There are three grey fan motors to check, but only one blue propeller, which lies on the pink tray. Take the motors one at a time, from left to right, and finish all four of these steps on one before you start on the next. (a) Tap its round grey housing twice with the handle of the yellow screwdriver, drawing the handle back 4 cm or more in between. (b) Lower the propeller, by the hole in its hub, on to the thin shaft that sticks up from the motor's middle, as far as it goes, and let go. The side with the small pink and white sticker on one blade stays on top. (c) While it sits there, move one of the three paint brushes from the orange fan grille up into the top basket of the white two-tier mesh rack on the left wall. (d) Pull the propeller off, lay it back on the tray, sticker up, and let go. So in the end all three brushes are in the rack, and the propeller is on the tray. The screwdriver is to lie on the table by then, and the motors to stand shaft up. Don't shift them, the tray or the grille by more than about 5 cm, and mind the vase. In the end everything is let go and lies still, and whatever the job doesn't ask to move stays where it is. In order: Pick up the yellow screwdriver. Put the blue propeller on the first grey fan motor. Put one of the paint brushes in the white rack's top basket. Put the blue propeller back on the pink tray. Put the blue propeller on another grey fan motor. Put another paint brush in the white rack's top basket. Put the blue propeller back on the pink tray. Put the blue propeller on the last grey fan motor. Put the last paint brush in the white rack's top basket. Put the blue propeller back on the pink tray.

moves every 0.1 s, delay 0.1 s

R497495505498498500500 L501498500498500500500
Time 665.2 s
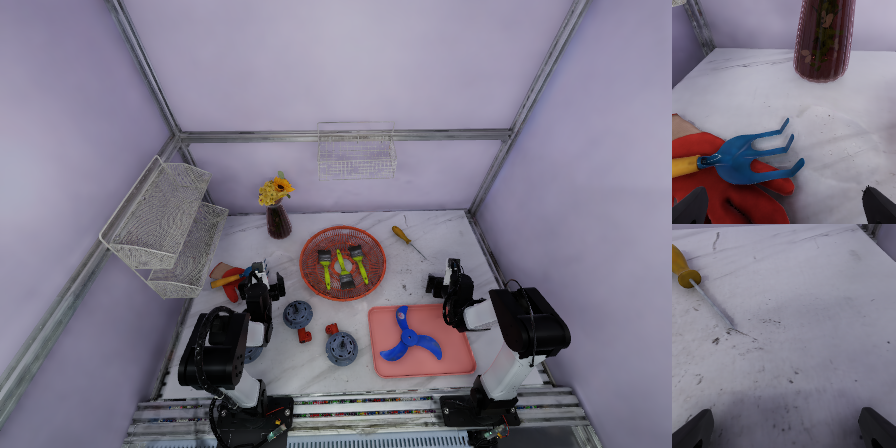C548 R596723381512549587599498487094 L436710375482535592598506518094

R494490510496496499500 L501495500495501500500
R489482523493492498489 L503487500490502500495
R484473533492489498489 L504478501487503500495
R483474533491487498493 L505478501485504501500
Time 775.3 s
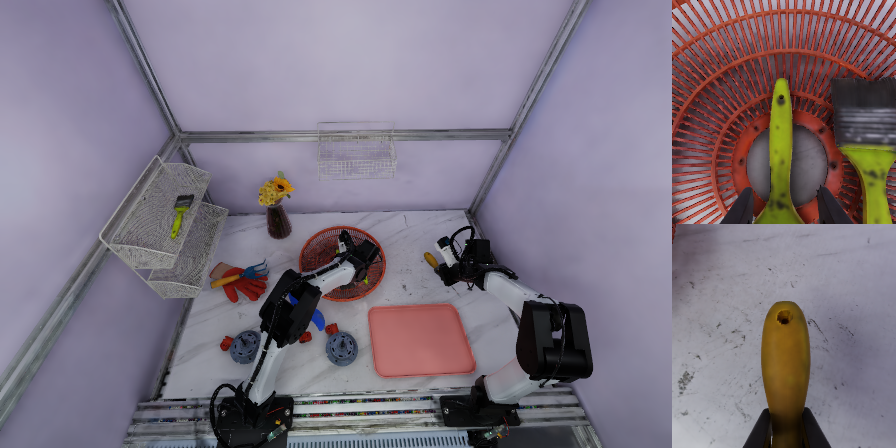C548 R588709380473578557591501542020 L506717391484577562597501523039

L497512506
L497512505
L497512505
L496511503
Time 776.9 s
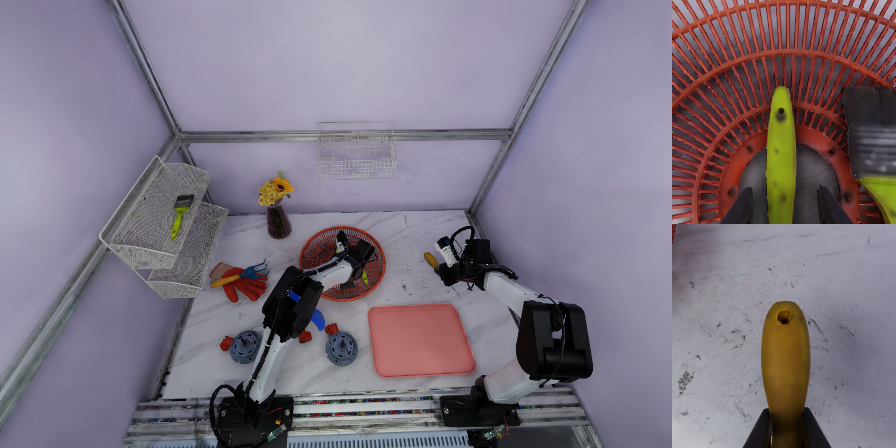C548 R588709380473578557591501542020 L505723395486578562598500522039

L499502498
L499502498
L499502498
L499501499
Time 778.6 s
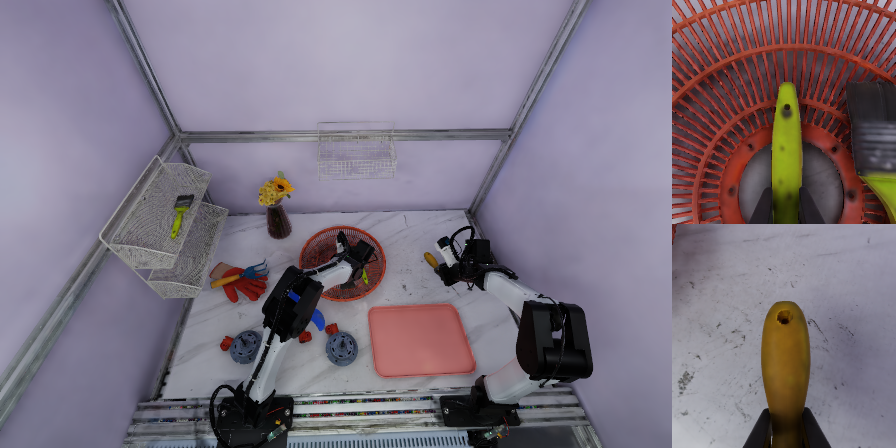C548 R588709380473578557591501542020 L505723394485578560598502521016

L486427498502500500490
L475414497504501498490
L476429497504500498490
L465436495504501499490
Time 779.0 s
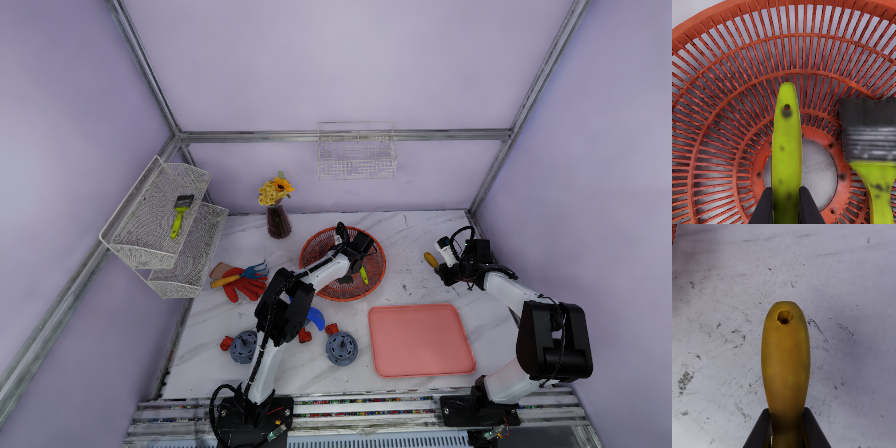C548 R588709380473578557591501542020 L500705394486577562598501521016

L457447491
L447447486501503501490
L442439486502503500490
L443434486504504499490
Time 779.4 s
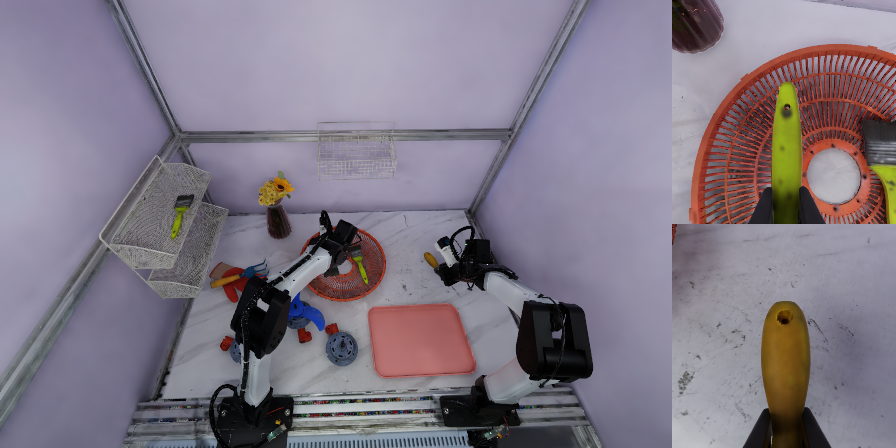C548 R588709380473578557591501542020 L485693392484576563598502522016

L446435486504505499490
L448440485503506500490
L448445483501506501490
L448446483501507501490
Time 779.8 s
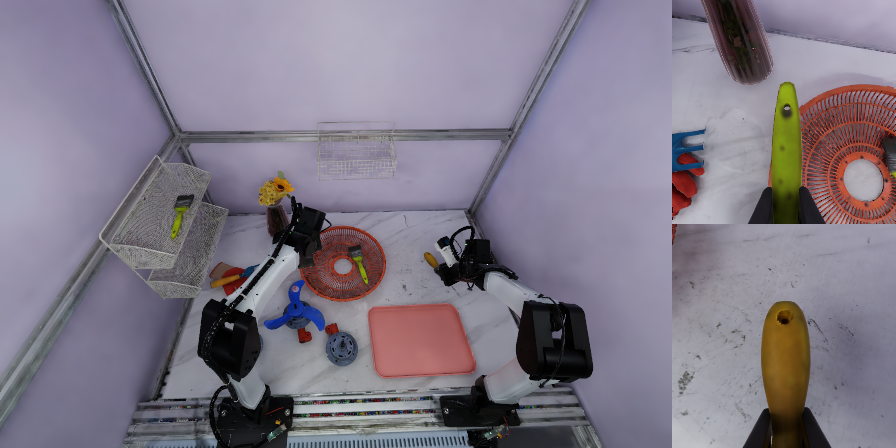C548 R588709380473578557591501542020 L466675389485573566598501522016

L450442483502507500490
L451435484504507499490
L452432483505508499490
L453433482505508499490
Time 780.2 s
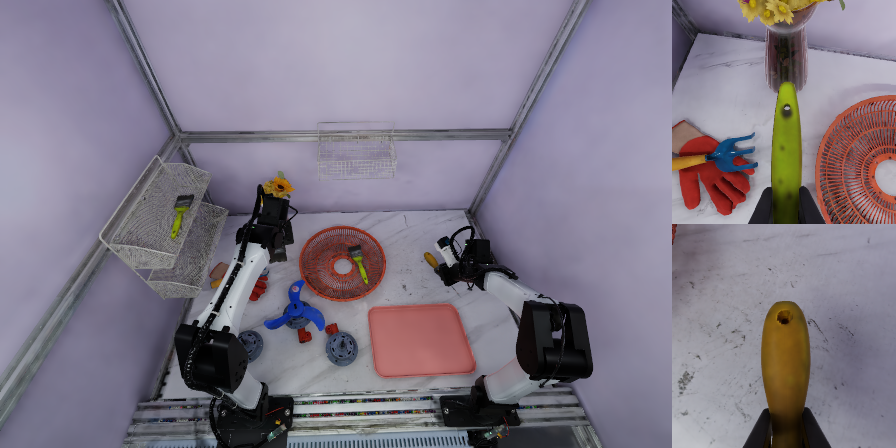C548 R588709380473578557591501542020 L450663386484573566598502521016

L454436480504508499490
L455438479504509499490
L456440479504509499490
L460449482503509499490
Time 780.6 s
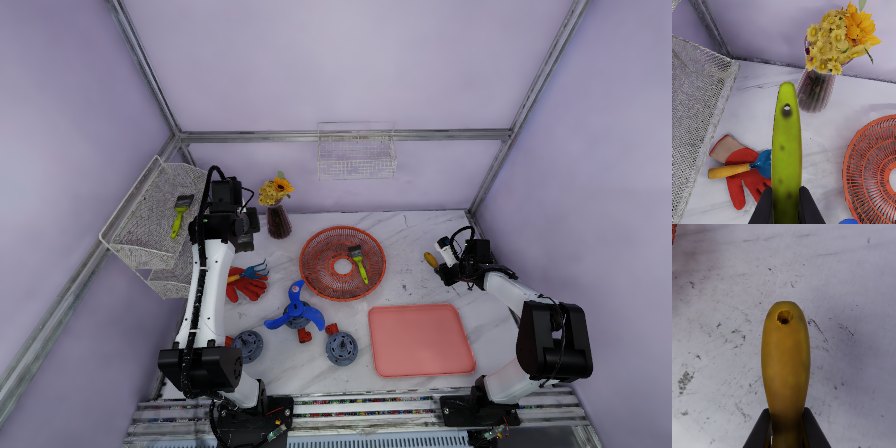C548 R588709380473578557591501542020 L428641381484568571598501520016

L465460487501510499490
L471475492500510499490
L473481495501509499490
L474487498504508499490
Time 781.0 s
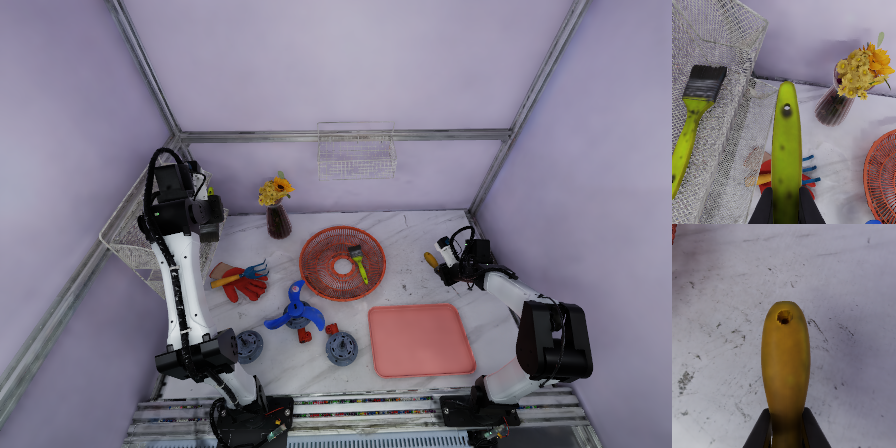C548 R588709380473578557591501542020 L414631380485566573598502519015

L472486502508508499490
L470486506510507500490
L468483512513507501490
L467481517515507501490
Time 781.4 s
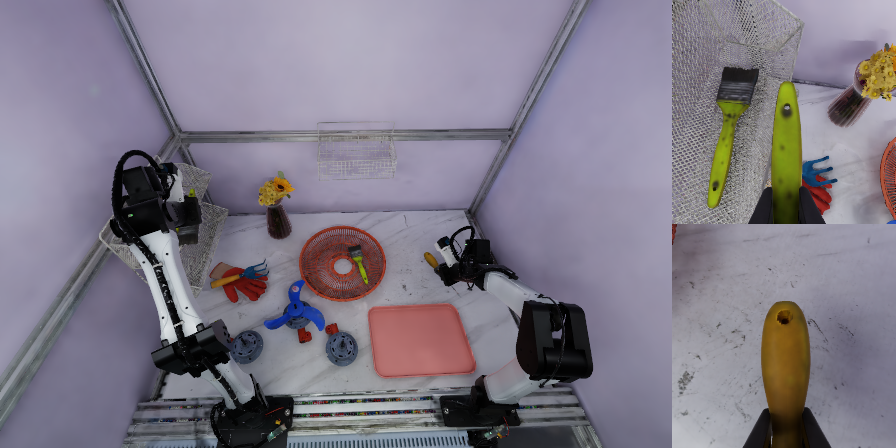C548 R588709380473578557591501542020 L400632379487565574598500518015

L466478519517507502490
L469483520514506503490
L472489520511506503490
L484499519506506502490
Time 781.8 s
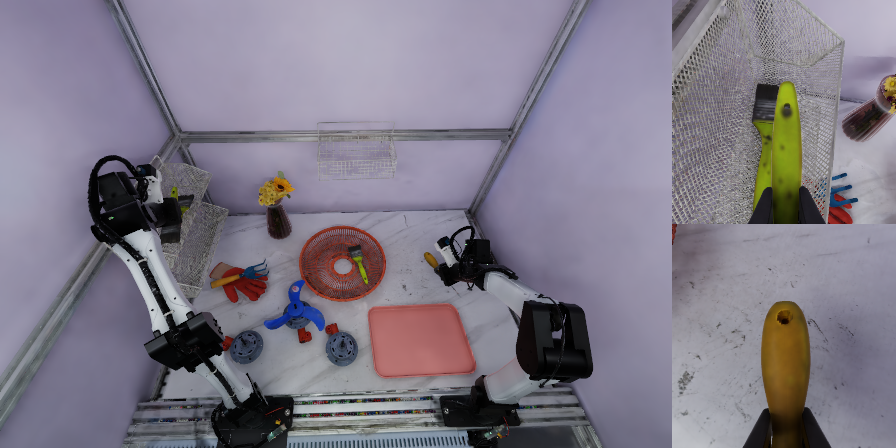C548 R588709380473578557591501542020 L386634383487561578599499517015

L493505515502506502490
L501504510500505501490
L504502507500505501490
L505501506499504501490
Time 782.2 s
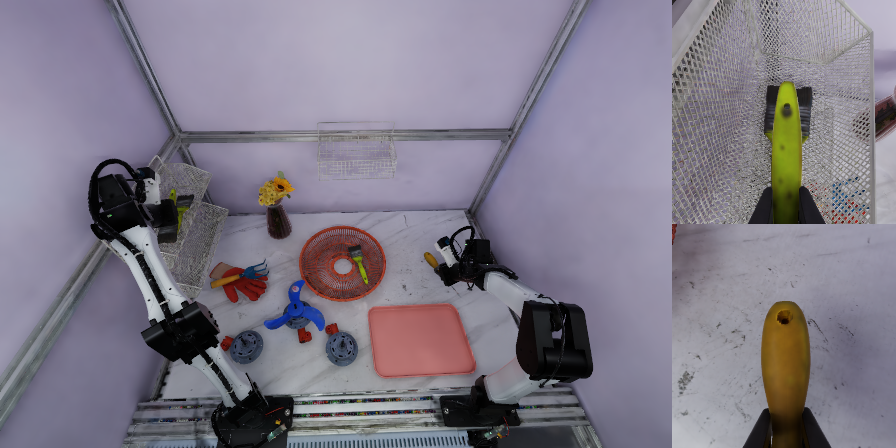C548 R588709380473578557591501542020 L383641387489563577599499515015

L505501504499503501490
L506500504499503501490
L506500503499502501490
L506498502
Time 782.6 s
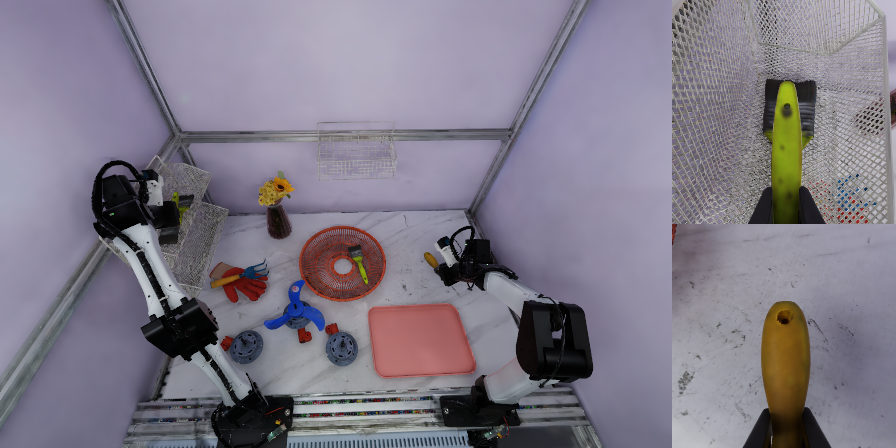C548 R588709380473578557591501542020 L383644388490566574599499514015

L505499502499502501490
L505500503
L505502503498502500490
L506500503
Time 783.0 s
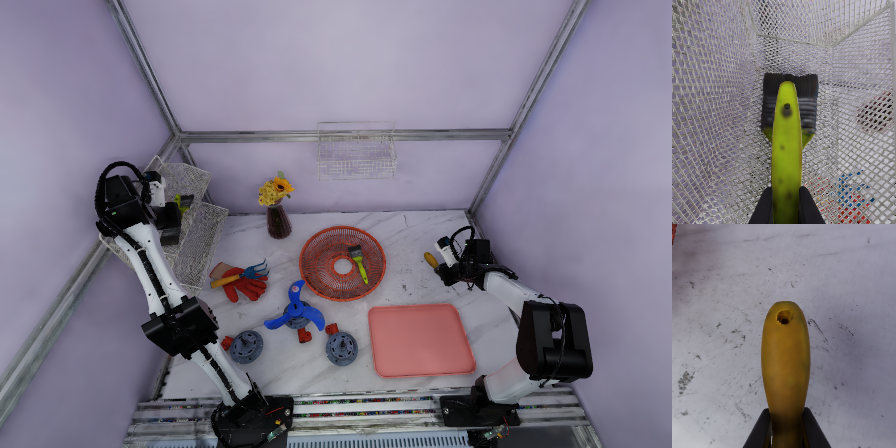C548 R588709380473578557591501542020 L383646388490568573599500514015

L506497502
L506496502
L506496502
L506496502
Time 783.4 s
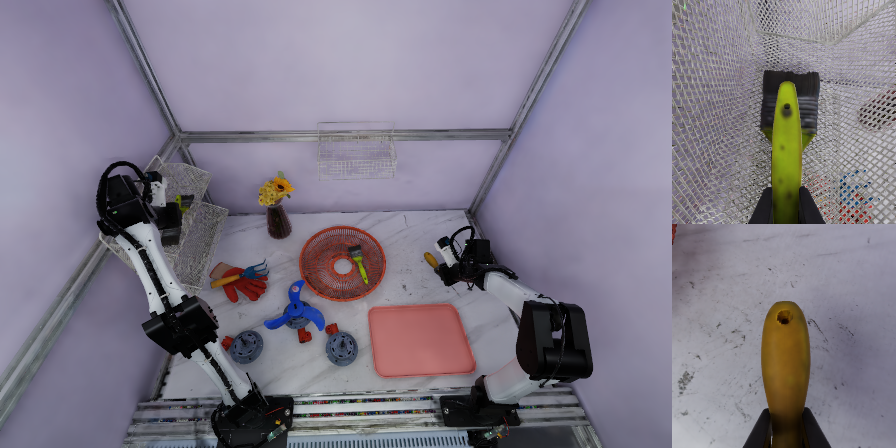C548 R588709380473578557591501542020 L382646388490569572599500514015

L506496502
L505496502
L505496502
L503496501
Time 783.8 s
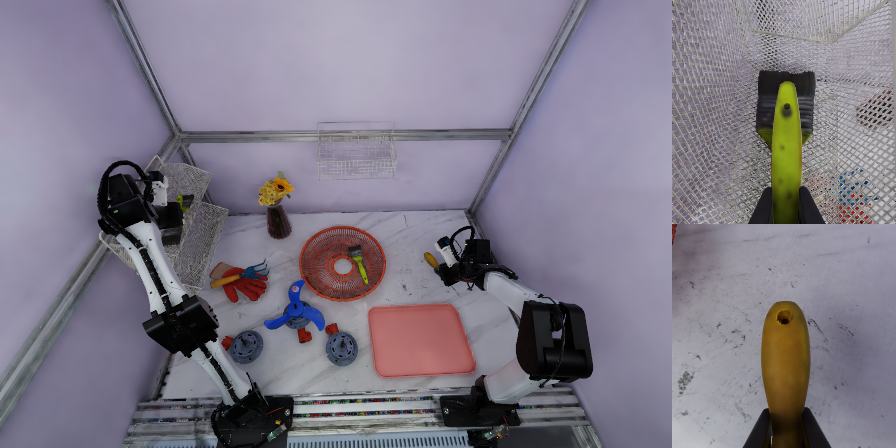C548 R588709380473578557591501542020 L383646389491569572599500513015

L501496500
L501496500
L501496500
L500497500
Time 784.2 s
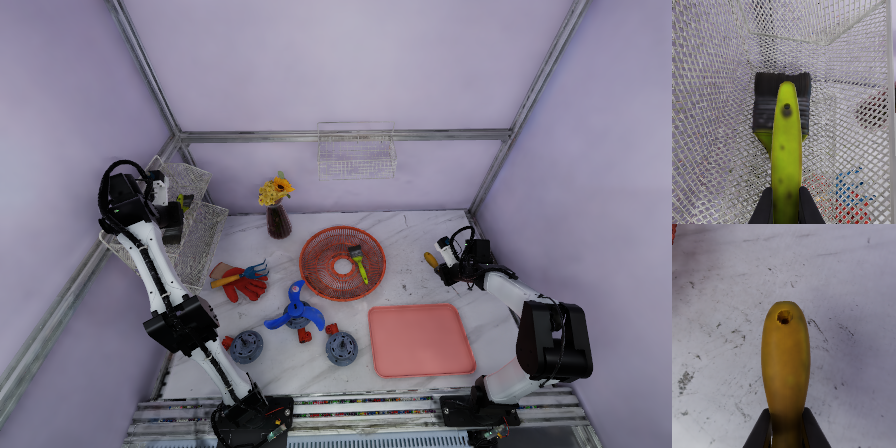C548 R588709380473578557591501542020 L384646389491569572599500513015

L500498500
L500498500
hold
hold
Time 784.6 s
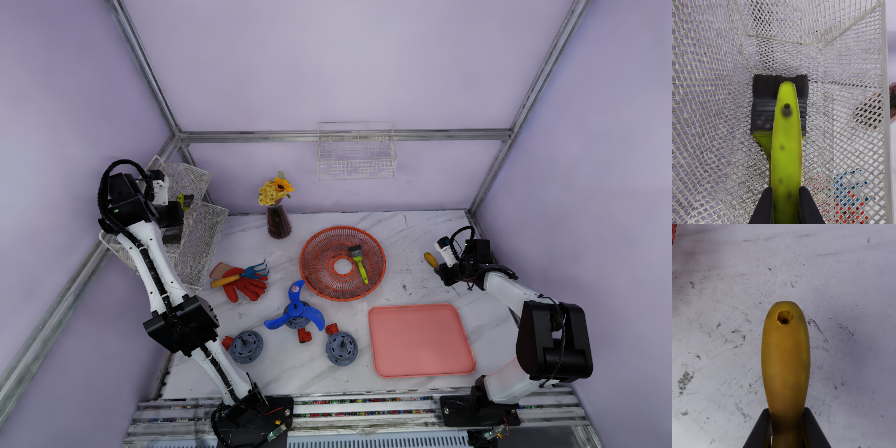C548 R588709380473578557591501542020 L384645389492568572599499512015

L499499499501500500519
L499499499501500500519
L499500499500500500516
hold
hold
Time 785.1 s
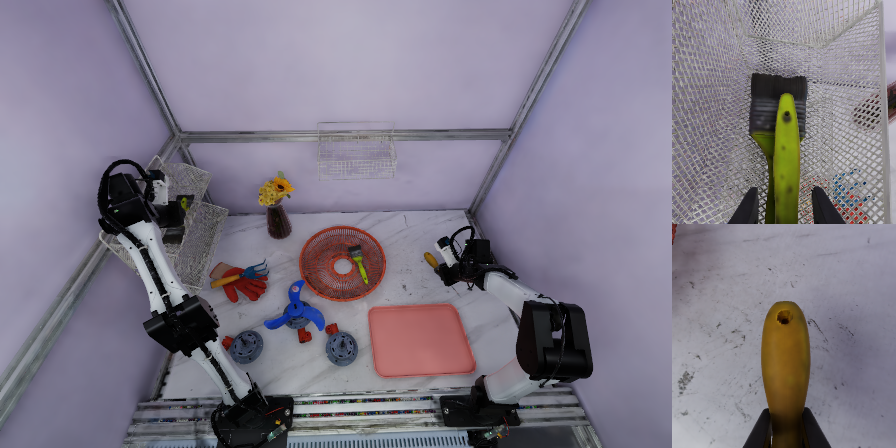C548 R588709380473578557591501542020 L384645389492568573599499512033

hold
L500493498502499501500
L500487497505500501500
L500471493510500502500
L500454489515499502500
L505441483518499503500
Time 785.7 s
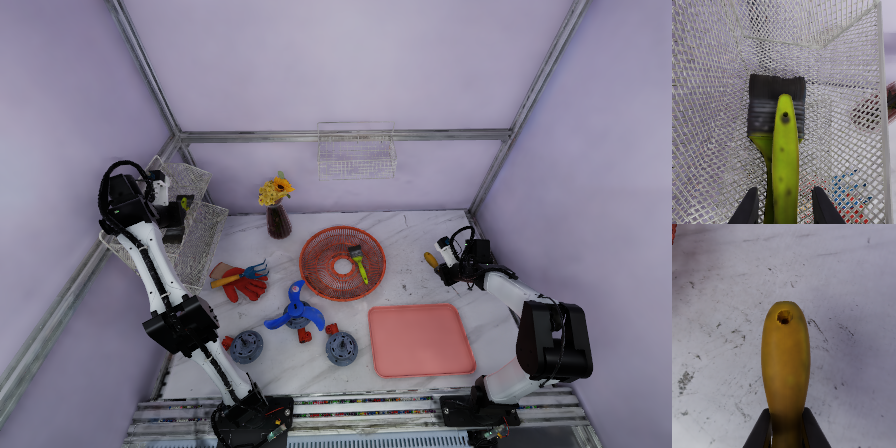C548 R588709380473578557591501542020 L384643389493565575599499511033

L511437480519499503500
L525454479511499501500
L534472480504499500500
L539489480498499498500
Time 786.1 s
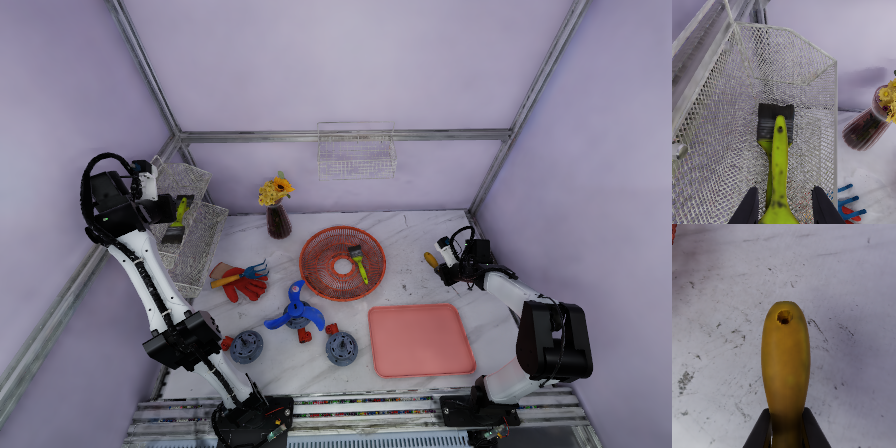C548 R588709380473578557591501542020 L388629383490554583599502511033

L542501480493499497500
L540505477491497497500
L538506475490495498500
L538508473489495498500
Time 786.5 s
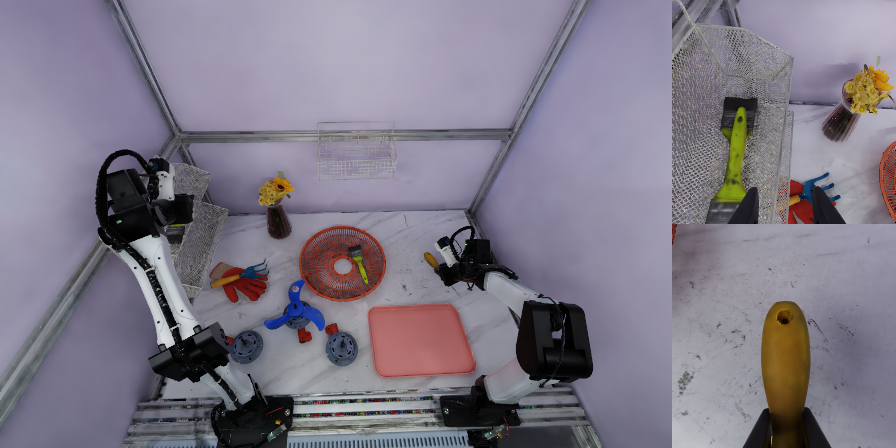C548 R588709380473578557591501542020 L404627379494558581600501507033

L537507472489495499500
L534512472489495499500
L532518471488496500500
L529526472487498501506
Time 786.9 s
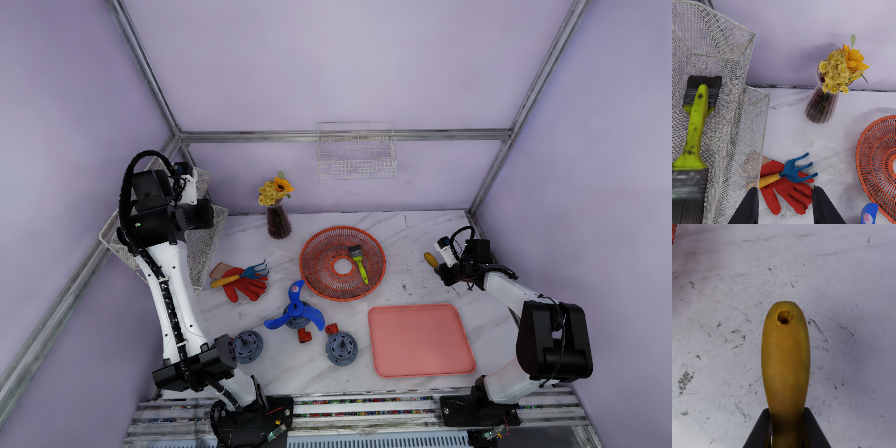C548 R588709380473578557591501542020 L418629373496564576600500505033

L526529474487500502506
L523533477488502502507
L520536479488504502500
L519536480489505503505
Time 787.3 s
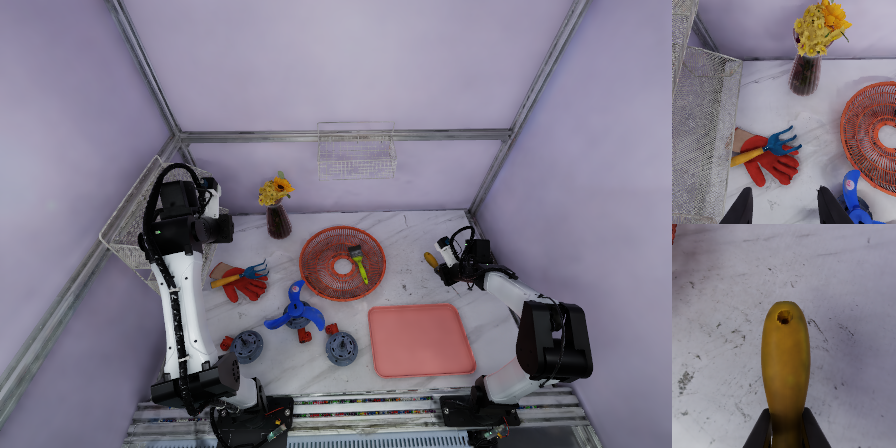C548 R588709380473578557591501542020 L429639366501574568600500499042

L519534482491506504500
L520533483492508504505
L520531484493509504500
L519530486494509504505
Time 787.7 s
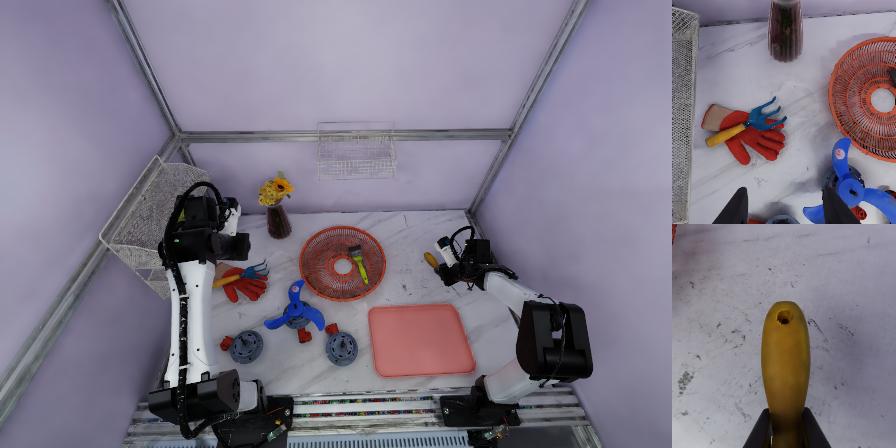C548 R588709380473578557591501542020 L436652361507581558599500489047

L520530486494510504500
L520531486495510504505
L520530486495510504500
L520531487495510504500
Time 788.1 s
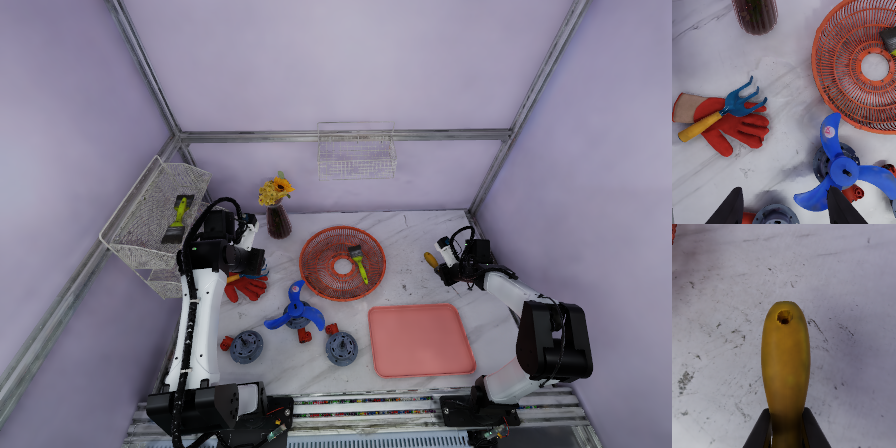C548 R588709380473578557591501542020 L444663356512586549597499478053

L520530487495510504500
L520532487496510504506
L519532487496510504506
L519531487496510505506
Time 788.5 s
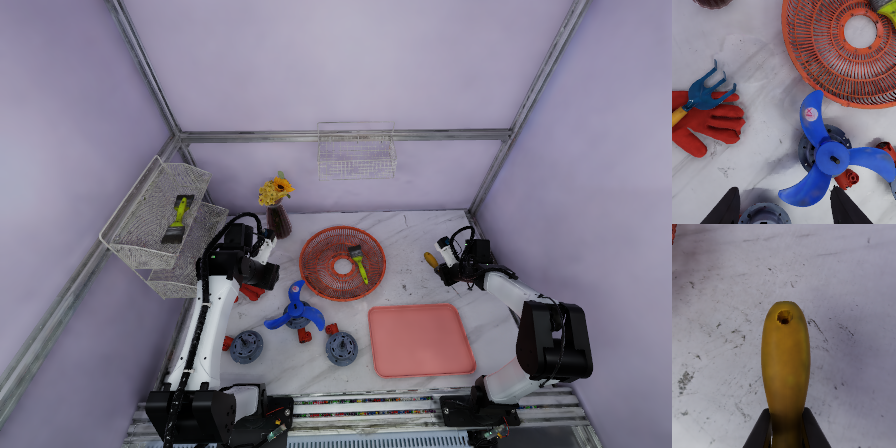C548 R588709380473578557591501542020 L452675351517590541594498465058

L519530488497510505500
L519531488497510505505
L517529488497509505500
L511520492499506505500
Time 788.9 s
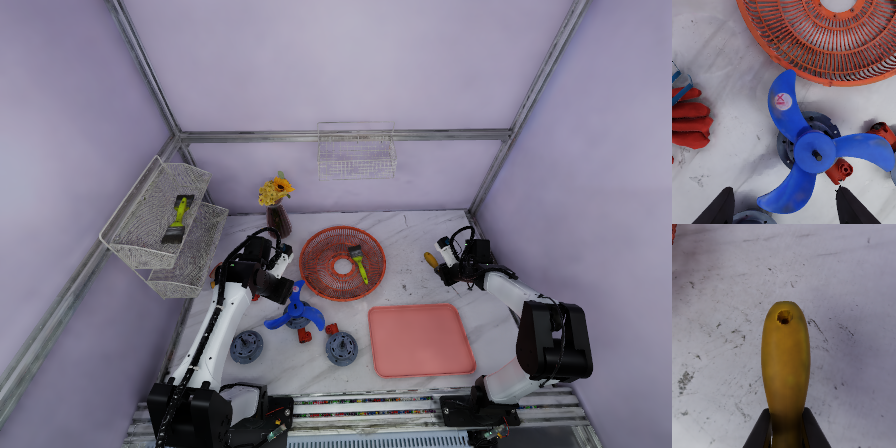C548 R588709380473578557591501542020 L460686346520592533589497454064

L508516495500505504500
L506514496500504504500
L505514495499504504500
L505512494499503504500
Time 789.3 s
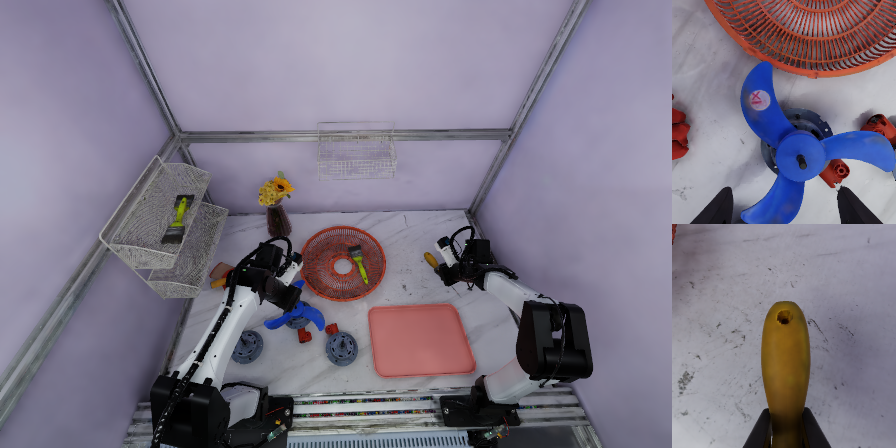C548 R588709380473578557591501542020 L464691345521593530586498448064

L503511495499502504500
L501510496499502504500
L500509496499501504500
L500509496499501504500
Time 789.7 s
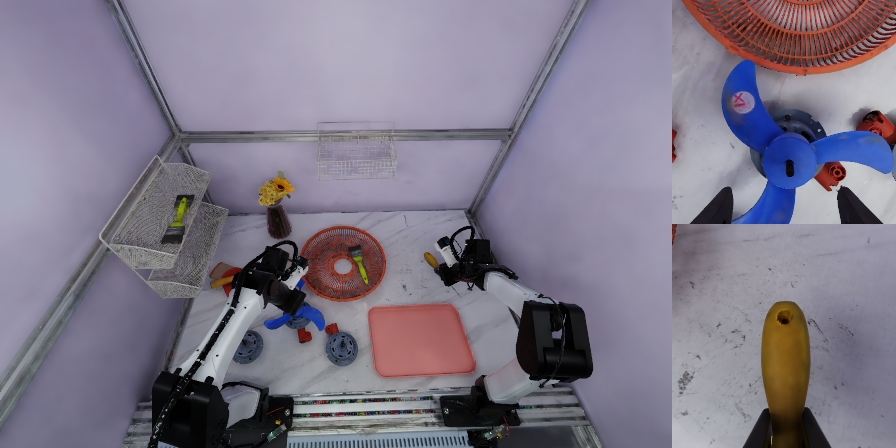C548 R588709380473578557591501542020 L466693344521593529584498446064

L500510495498501504500
L500510495498501503500
L498508496498500503500
L497506497498500503500
